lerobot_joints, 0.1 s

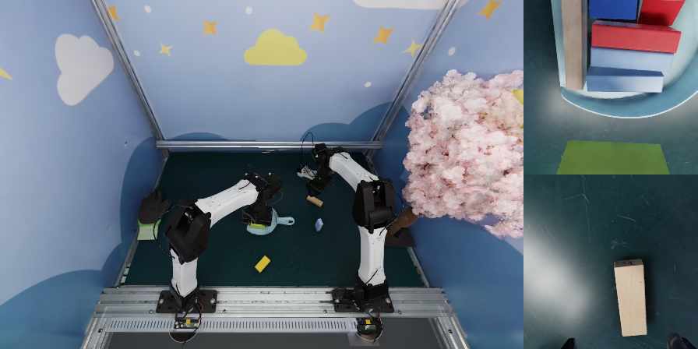R joints 14 122 107 -68 -3 -34, 420 -194 84, 5 8 -100, 73 -69 -1, 50. L joints -43 108 88 -70 1 -35, 250 62 104, -2 0 -100, -14 -99 0, 59. Camera -135 56 869, 64 -1 -77, 0 -100 1
{"right_j1.pos": 13.7, "right_j2.pos": 122.5, "right_j3.pos": 106.7, "right_j4.pos": -68.5, "right_j5.pos": -3.4, "right_j6.pos": -33.7, "right_grip.pos": 52, "left_j1.pos": -43.2, "left_j2.pos": 108.0, "left_j3.pos": 87.9, "left_j4.pos": -70.1, "left_j5.pos": 1.0, "left_j6.pos": -35.4, "left_grip.pos": 61}

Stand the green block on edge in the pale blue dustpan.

{"right_j1.pos": 13.5, "right_j2.pos": 125.8, "right_j3.pos": 110.2, "right_j4.pos": -72.5, "right_j5.pos": 0.9, "right_j6.pos": -40.6, "right_grip.pos": 53, "left_j1.pos": -42.5, "left_j2.pos": 108.5, "left_j3.pos": 87.6, "left_j4.pos": -68.9, "left_j5.pos": 0.7, "left_j6.pos": -34.3, "left_grip.pos": 50}
